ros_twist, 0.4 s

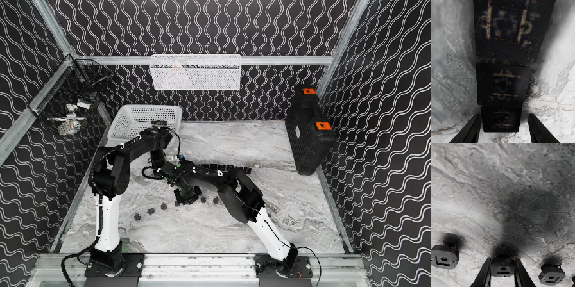R 247 53 18, -1 -2 -100, 42 -91 2, 24. L 391 202 14, -4 6 -100, -95 -32 2, 53. Camera -125 -62 879, 63 0 -78, 0 -100 0

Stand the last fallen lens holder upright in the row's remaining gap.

right_twist: {linear: {x: 0.000, y: -0.001, z: 0.000}, angular: {x: 0.00, y: -0.02, z: 0.00}}
right_gripper: {position: 0.052}
left_twist: {linear: {x: 0.003, y: 0.000, z: -0.002}, angular: {x: 0.00, y: -0.01, z: -0.03}}
left_gripper: {position: 0.031}
